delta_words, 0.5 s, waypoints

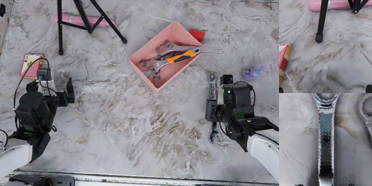R 258 710 149, 2 90 44, 100 0 -5, 46. L -293 663 227, -5 46 89, 99 13 -1, 93. Camera 732, -1 96 26, 100 1 0

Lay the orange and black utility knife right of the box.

R left 7 up 37 away 6 tipnear 3 ccw 10 tipright 4 open 1 L right 0
